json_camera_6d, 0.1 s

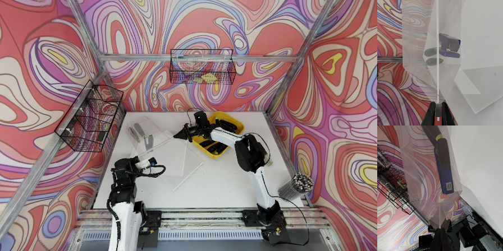R -76 64 903, -96 28 10, 29 88 38, 1. L -271 174 803, -10 -37 92, 29 88 38, 7. Camera 892, 0 -64 -77
{"right": {"position": [-0.076, 0.064, 0.903], "rotation": [-0.016, -0.394, 0.919, 0.294, 0.877, 0.381], "gripper": 0.001}, "left": {"position": [-0.271, 0.174, 0.803], "rotation": [0.953, -0.303, -0.021, 0.287, 0.877, 0.384], "gripper": 0.007}}

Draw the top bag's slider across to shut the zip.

{"right": {"position": [-0.082, 0.032, 0.925], "rotation": [0.015, -0.391, 0.920, 0.279, 0.886, 0.371], "gripper": 0.000}, "left": {"position": [-0.285, 0.135, 0.828], "rotation": [0.961, -0.272, -0.055, 0.271, 0.878, 0.394], "gripper": 0.000}}
